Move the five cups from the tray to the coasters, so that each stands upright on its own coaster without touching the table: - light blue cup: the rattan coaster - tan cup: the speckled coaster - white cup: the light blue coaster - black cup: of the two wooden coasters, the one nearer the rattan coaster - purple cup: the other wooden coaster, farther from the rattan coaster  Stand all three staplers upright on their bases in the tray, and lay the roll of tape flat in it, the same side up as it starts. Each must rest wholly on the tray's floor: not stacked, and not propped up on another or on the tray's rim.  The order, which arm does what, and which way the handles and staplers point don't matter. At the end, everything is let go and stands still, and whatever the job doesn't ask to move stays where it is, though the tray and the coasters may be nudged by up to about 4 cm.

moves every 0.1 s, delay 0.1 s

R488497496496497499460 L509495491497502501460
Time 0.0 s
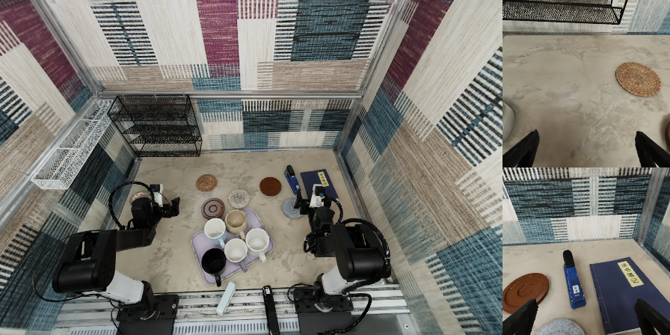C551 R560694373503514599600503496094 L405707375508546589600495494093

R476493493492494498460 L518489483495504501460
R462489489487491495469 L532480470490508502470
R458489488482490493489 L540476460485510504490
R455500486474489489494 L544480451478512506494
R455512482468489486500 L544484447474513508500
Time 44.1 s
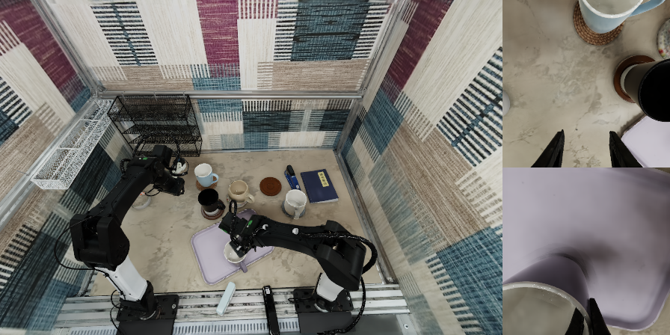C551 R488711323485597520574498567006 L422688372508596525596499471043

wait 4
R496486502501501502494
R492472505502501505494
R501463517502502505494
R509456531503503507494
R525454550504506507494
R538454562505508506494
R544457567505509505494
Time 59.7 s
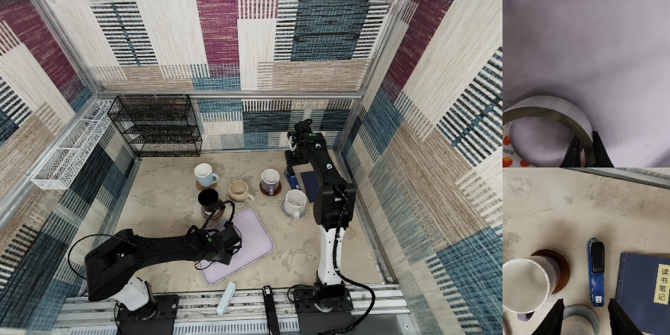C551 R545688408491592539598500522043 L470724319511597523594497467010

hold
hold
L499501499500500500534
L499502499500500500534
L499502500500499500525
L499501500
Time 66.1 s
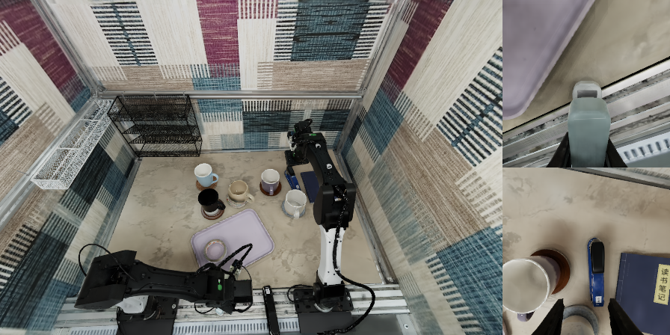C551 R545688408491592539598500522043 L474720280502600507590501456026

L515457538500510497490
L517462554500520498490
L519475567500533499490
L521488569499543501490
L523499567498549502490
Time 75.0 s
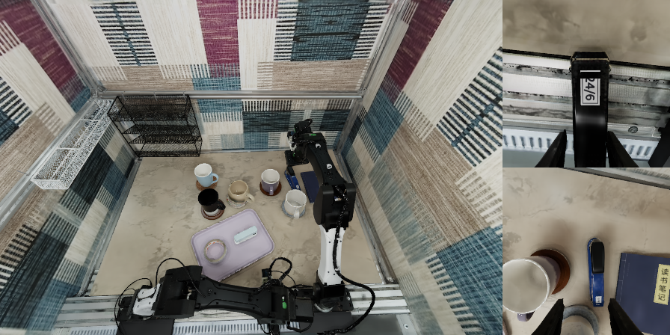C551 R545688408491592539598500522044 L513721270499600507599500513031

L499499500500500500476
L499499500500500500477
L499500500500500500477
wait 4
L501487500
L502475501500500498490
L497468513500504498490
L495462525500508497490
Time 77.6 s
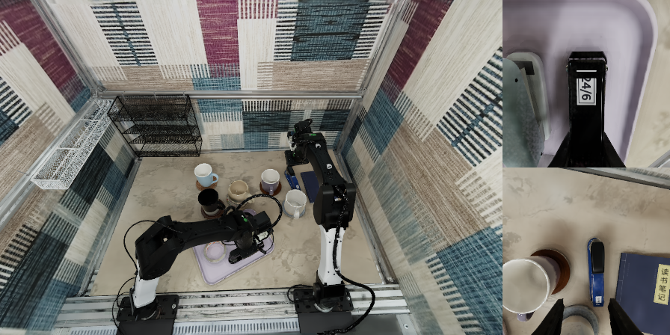C551 R545688408491592539598500522044 L492720321504600502546500411024

L506500502
L506500502
L506500502
L506500502
L506500501
L506500501
L505500501
L504499500
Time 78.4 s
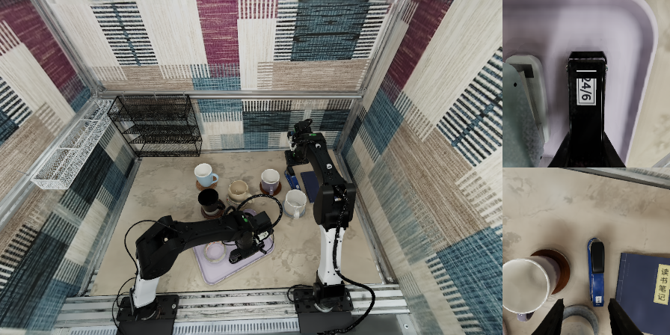C551 R545688408491592539598500522044 L493720321505600503546500411024

L503499500
L502499500
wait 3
R504511497 L501500500500500500520
R508523494500498500500 L501501500500500500521
R514537489 L501501501500501500518
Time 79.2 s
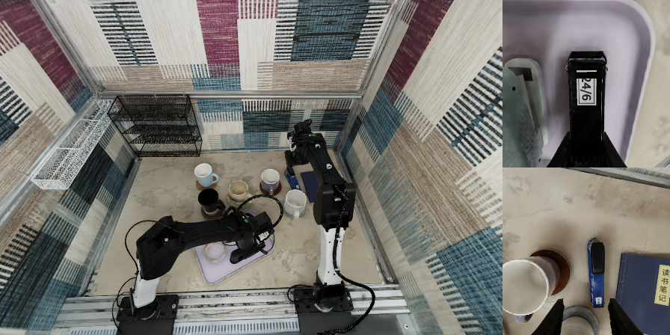C551 R545691407491592538598500522044 L494721321505600503546500411034

R517535489503496500500 L500500501
R517518496508496501500 L500486501
R512505503511495501500 L499473501
R504491509511496502500 L491460497
R500484509510496502500 L483452493
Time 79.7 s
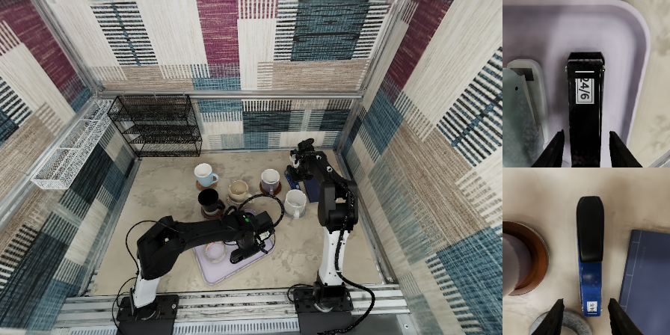C551 R551710400492595531597501523044 L494719321505600503545500411043

R498481508508497502500 L462443484502499497500
R498483504506498501500 L447437478503497493500
R499485501504498501500 L433440473504496492500
R499485500504498501500 L430445472505495492500
R499487499503499501500 L441459478504495494500
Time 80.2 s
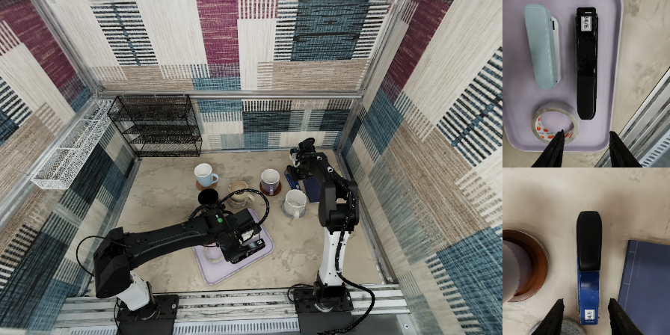C551 R551709403491592537597500525044 L479698314513599507546500411043

R500492499 L450471482502496496500
L468486490500497499500
R501503499 L480497494
R501504499 L489501497
R500503499 L491502498
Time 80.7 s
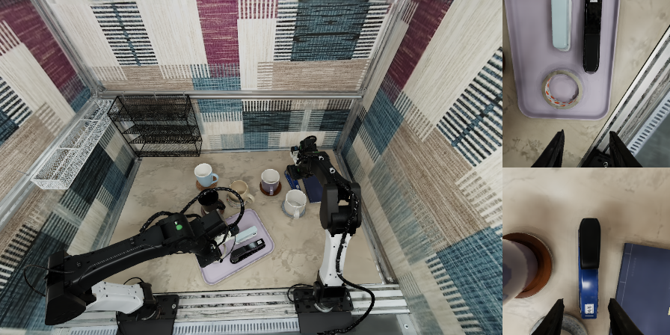C551 R551705403489591540597500526044 L466688308519598511549500413043

R500503499 L492501499
R500503499 L492501499
R500503499 L494500499
R500503499 L496498500
R500503499 L498497500
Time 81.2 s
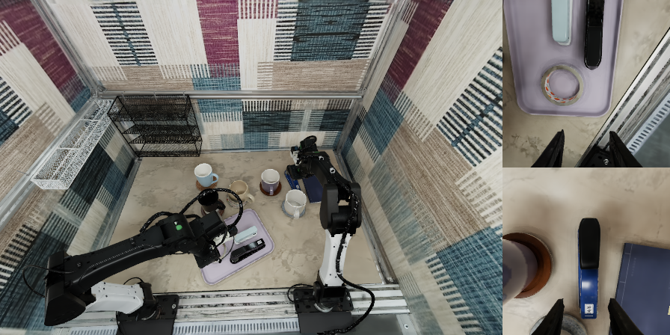C551 R551705403489591540597500526044 L464689308517598510550500413043

R500503499
R500503499
R500503499
R500503499
R500503499
R500503499
R500503499
R500503499
R500503499
R500502500
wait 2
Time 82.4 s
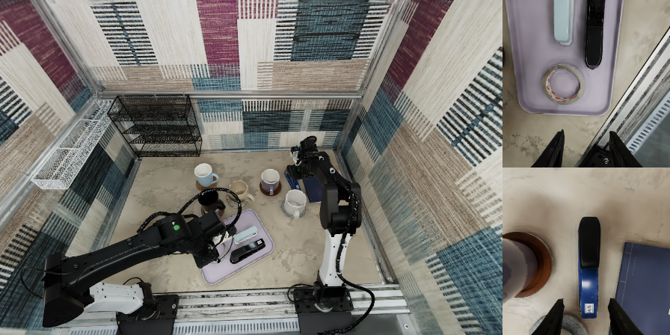C551 R551706402489591539597500526044 L464688308518598510550500414043

hold
hold
hold
hold
R500499501
R500498501
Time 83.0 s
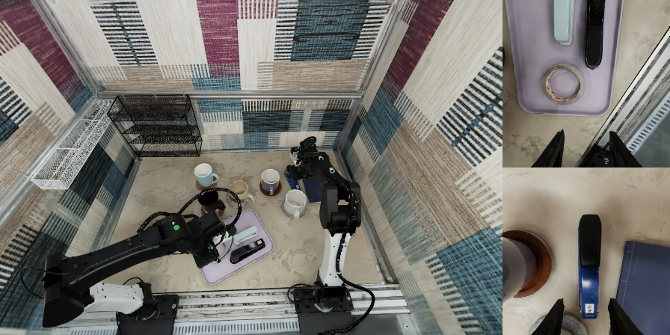C551 R551706402490592538597500526044 L464688308518598510550500414043

R500498501
R499512508501500500514
R498525514501500500514
R496536519501500500508
R496538521
R497525520503500500500
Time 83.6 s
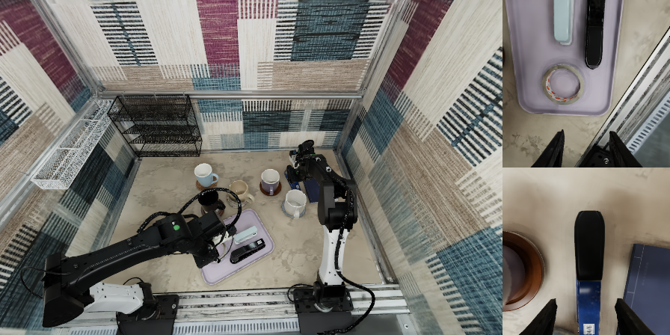C551 R551716404490593536597501526057 L464688308518598510550500414043

R498511519505500500500
R498498517506500500500
R498494514506500500500
R498494511505500500500
R498496508504500500500
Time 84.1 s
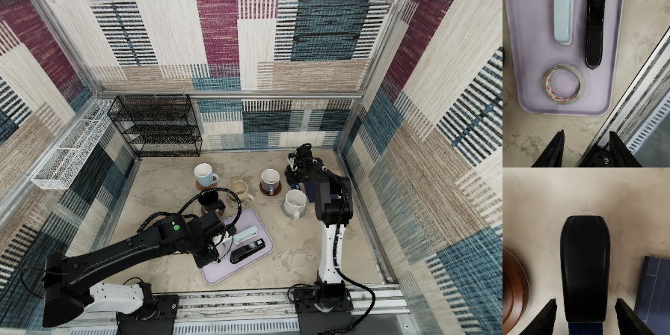C551 R551722407489593536597501526057 L464688308518598510550500414043

R498496507503500500500
R498497506
R498497505
R499498504
R499499502
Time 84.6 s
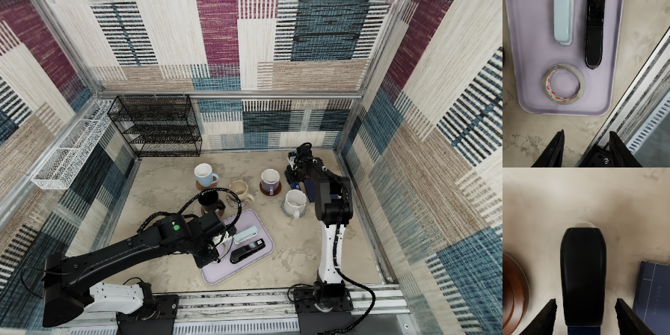C551 R551722409489592538597500526057 L464688308518598510550500414043

hold
hold
hold
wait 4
R500500500500500500460
R500500500500500500460
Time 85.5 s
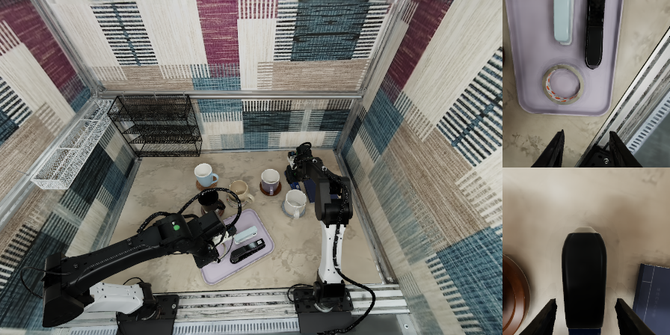C551 R550721409489591539597500526048 L464688308518598510550500414043

R500500500500500500461
R500500500500500500477
R500500499500500500477
R500500500500500500477
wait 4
R499484504502500500490
R499469508505500501490
R497447506505499501490
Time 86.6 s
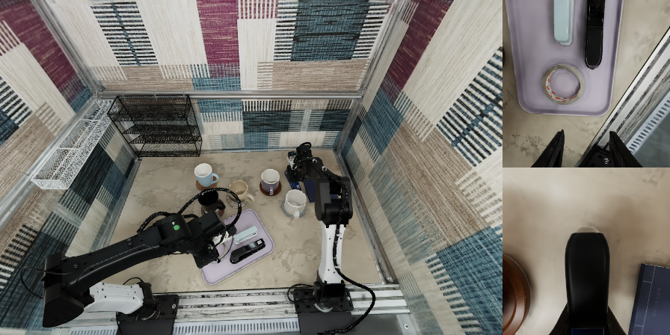C551 R550721409489591539597500526024 L464688308518598510550500414043

R495428504505497501490
R486412493505490501490
R477401481505484500490
R461407463504473501490
R448417451504464501490
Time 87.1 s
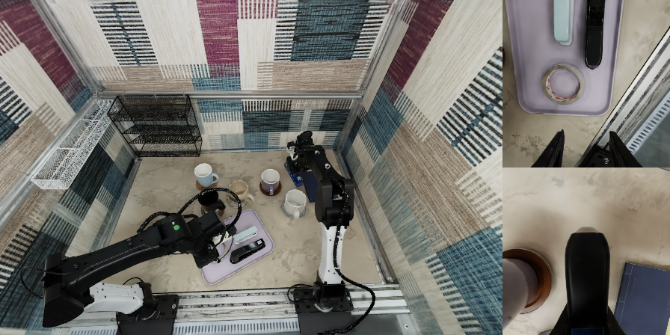C551 R547702410488591539595499533024 L464688308518598510550500414043

R436440439503454501490
R430460433503447501490
R427477429502442501490
R428487426502440502490
R430490427502439503490
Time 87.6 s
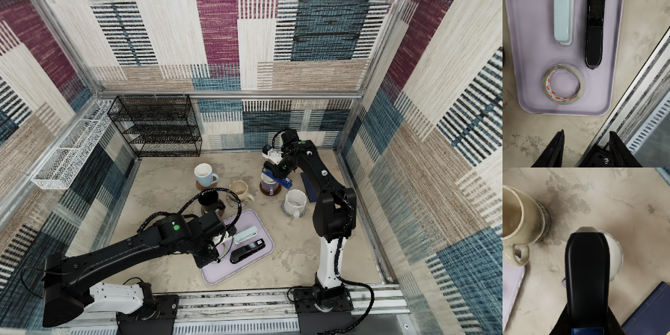C551 R525688392471591529568498574024 L464688308518598510550500414043

R432488427503439504490
R433487430505441506490
R433490432505443507490
R436503438505448507490
R439516444505453507490
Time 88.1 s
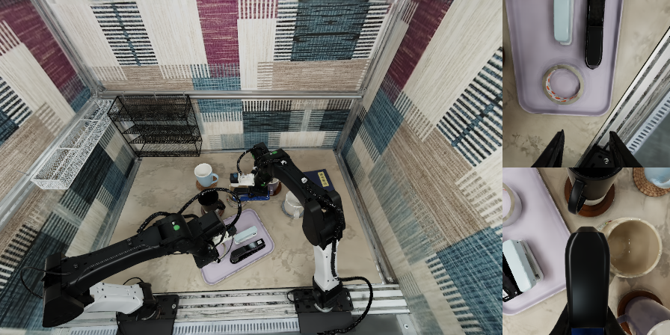C551 R493690366459591501493496600024 L464688308518598510550500414043

R451539457503464506490
R460558468501473504490
R478560482499484503490
R489551491500491503490
R496533495500496503490
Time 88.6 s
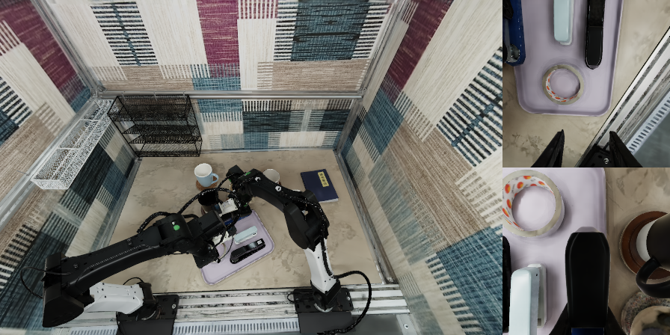C551 R477710351462591486456496590024 L464688308518598510550500414043

R498521496499498503490
R501513494498498501490
R506511491496499498490
R507507489496499498490
R506503490496499499490
